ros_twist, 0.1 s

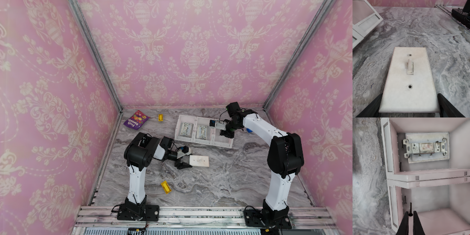R 417 -137 116, 21 29 -93, 97 -20 16, 5. L 282 49 23, -5 -93 -37, -100 3 4, 70. Camera -134 88 897, 65 5 -76, 5 -100 -3

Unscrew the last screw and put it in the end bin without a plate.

right_twist: {linear: {x: 0.005, y: 0.004, z: -0.049}, angular: {x: -0.03, y: 0.10, z: 0.00}}
right_gripper: {position: 0.000}
left_twist: {linear: {x: -0.001, y: -0.002, z: 0.008}, angular: {x: -0.03, y: -0.01, z: 0.00}}
left_gripper: {position: 0.048}
